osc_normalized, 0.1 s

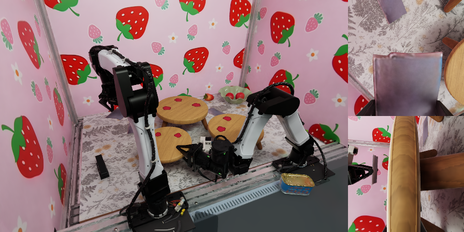R 157 162 96, 84 54 -4, 1 -9 -100, 19. L 344 356 218, 19 -12 -97, -62 -78 -3, 68. Camera -410 397 612, 81 -30 -51, -35 -94 -1

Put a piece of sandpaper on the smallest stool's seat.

[0.002, -0.003, -0.039, -0.008, 0.007, -0.004, 1.00, -0.017, -0.085, -0.002, -0.001, -0.002, -0.083, -0.17]
